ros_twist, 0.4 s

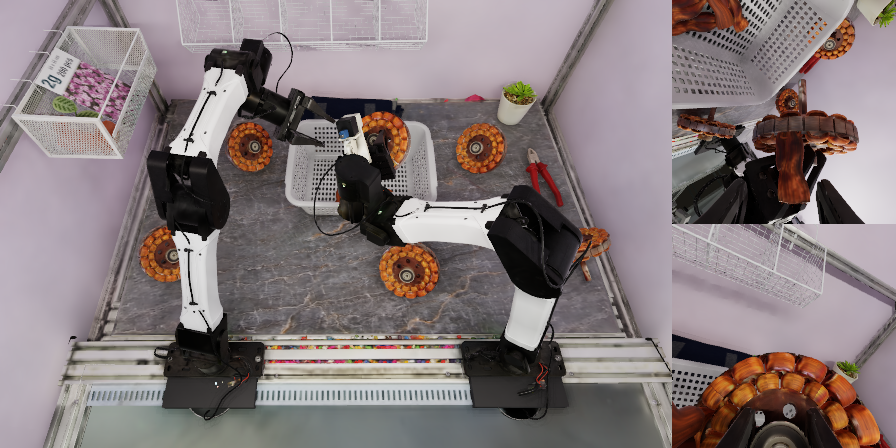R 383 -27 255, 97 -25 -3, -22 -89 40, 31. L 403 77 255, -7 -86 -51, 65 -43 63, 44. Camera -189 42 872, 51 1 -86, 0 -100 -2

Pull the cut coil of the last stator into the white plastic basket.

right_twist: {linear: {x: 0.023, y: 0.000, z: -0.011}, angular: {x: -0.03, y: -0.04, z: -0.08}}
right_gripper: {position: 0.000}
left_twist: {linear: {x: 0.000, y: 0.000, z: 0.000}, angular: {x: 0.00, y: 0.00, z: 0.00}}
left_gripper: {position: 0.043}
